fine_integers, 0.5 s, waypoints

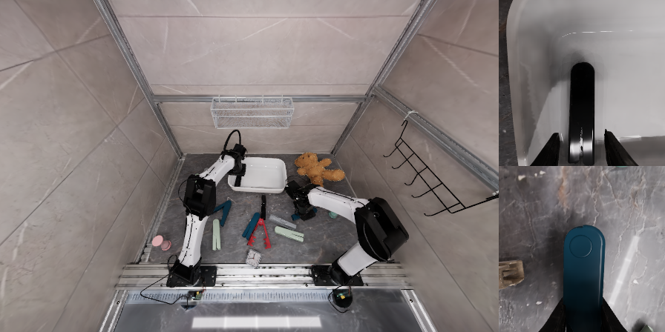R 261 -227 47, 10 -33 -94, -95 -30 0, 30. L 505 131 79, 34 -3 -94, -9 -100 0, 40. Camera -47 65 801, 64 0 -76, -1 -100 0
26135,-22706,4714,23401,-17197,4079,2951,50459,13076,7935,30737,-1459,5382,4017

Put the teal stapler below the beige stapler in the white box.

28477,-21599,12181,25468,-14513,4402,0,44100,14710,14420,30830,-756,5708,4604
